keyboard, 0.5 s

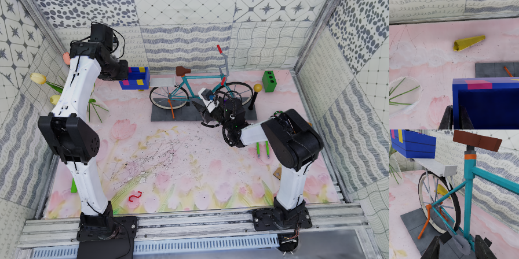R 10 700 557, -71 10 70, 67 -21 71, 35. L -287 623 615, 0 87 50, 100 0 1, 5. Camera 858, -1 86 51, 100 1 0

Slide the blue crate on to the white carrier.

R> d1 f8 w15 i1 q1 j1 L> x5
